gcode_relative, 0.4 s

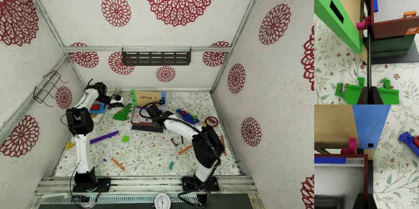R 376 -93 142, 67 -9 -74, -13 -99 0, 4. L 477 190 138, 5 -77 -63, -96 13 -25, 5. Camera -130 -64 879, 64 0 -77, -1 -100 0

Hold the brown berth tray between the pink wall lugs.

T1 G91 G1 X0.0 Y0.0 Z0.0 A0.0 B0.0 C0.0 S0.0
T2 G91 G1 X-3.2 Y-22.6 Z-0.3 A-0.1 B0.1 C0.1 S0.0
